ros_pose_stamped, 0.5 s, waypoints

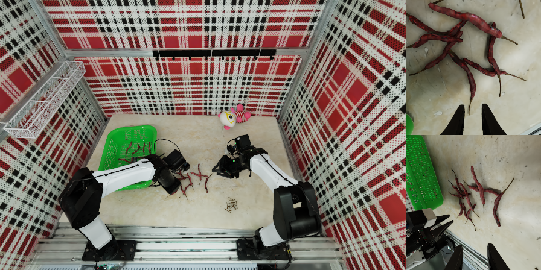R 289 -132 127, 13 68 -72, -14 -70 -70, 27. L 243 69 60, 10 -11 -99, -71 -71 1, 19. Camera -127 -70 878, 64 0 -77, 0 -100 0
right_pose: {position: {x: 0.2892, y: -0.1324, z: 0.1269}, orientation: {x: -0.923, y: 0.091, z: -0.033, w: 0.373}}
right_gripper: {position: 0.0265}
left_pose: {position: {x: 0.2434, y: 0.0690, z: 0.0598}, orientation: {x: 0.922, y: -0.381, z: 0.067, w: 0.031}}
left_gripper: {position: 0.0190}

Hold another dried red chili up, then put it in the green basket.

right_pose: {position: {x: 0.2933, y: -0.1301, z: 0.1300}, orientation: {x: -0.921, y: 0.087, z: -0.038, w: 0.378}}
right_gripper: {position: 0.0269}
left_pose: {position: {x: 0.2406, y: 0.0720, z: 0.0532}, orientation: {x: 0.921, y: -0.382, z: 0.065, w: 0.025}}
left_gripper: {position: 0.0195}
